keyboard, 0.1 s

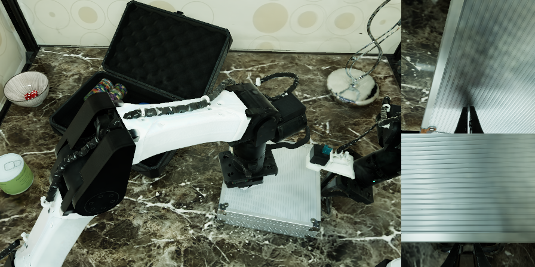R 271 672 362, -51 85 9, 21 2 98, 16. L 93 641 357, 6 100 3, 99 -6 16, 4. Camera 719, 0 79 61, 100 0 0

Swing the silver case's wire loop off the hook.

R> x1 L> x1
